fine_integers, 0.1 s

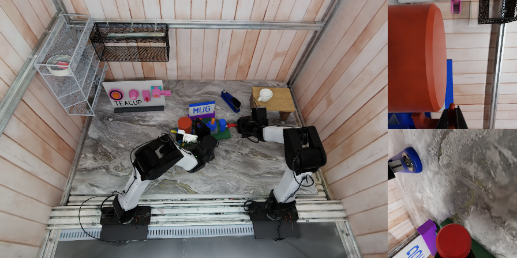R 421 -202 42, 61 38 -70, -71 -12 -69, 16. L 378 0 139, 98 18 0, 1 -3 100, 8. Camera -180 50 950, 54 -3 -84, -3 -100 2
42066,-20198,4236,-18924,14267,-3656,1596,37849,7,13890,11433,13326,13675,803

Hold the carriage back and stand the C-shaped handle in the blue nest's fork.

42727,-23112,4339,-19091,14572,-4206,0,37652,-90,13373,11550,13250,13669,0
